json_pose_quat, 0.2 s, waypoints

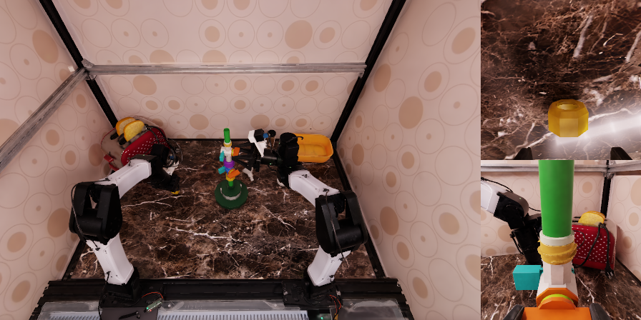R 396 -49 289, 19 98 -1, 98 -19 -2, 46. L 397 239 67, 24 -7 -97, -25 -97 1, 54. Camera -131 -52 878, 64 -1 -77, -1 -100 1
{"right": {"position": [0.396, -0.049, 0.289], "rotation": [0.454, -0.552, -0.446, -0.539], "gripper": 0.046}, "left": {"position": [0.397, 0.239, 0.067], "rotation": [0.020, 0.984, -0.126, 0.126], "gripper": 0.054}}

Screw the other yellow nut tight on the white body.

{"right": {"rotation": [0.453, -0.553, -0.445, -0.539], "gripper": 0.034}, "left": {"position": [0.399, 0.238, 0.065], "rotation": [0.020, 0.983, -0.126, 0.129]}}
